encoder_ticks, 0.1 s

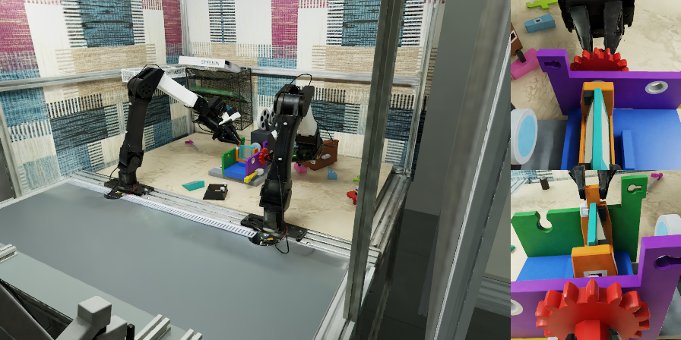R joints 4 110 61 -27 -74 -71, 336 -122 93, 0 97 -26, 99 -3 -10, 20. L joints -21 104 70 -21 57 53, 341 26 136, -2 -89 -45, -100 2 -1, 14. Camera -864 -705 576, 82 44 -37, 47 -88 0
2094,3299,2744,1739,1204,1240,20,1808,3237,2845,1806,2694,2651,14

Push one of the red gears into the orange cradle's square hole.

2101,3295,2736,1773,1205,1265,7,1808,3237,2845,1806,2694,2651,0
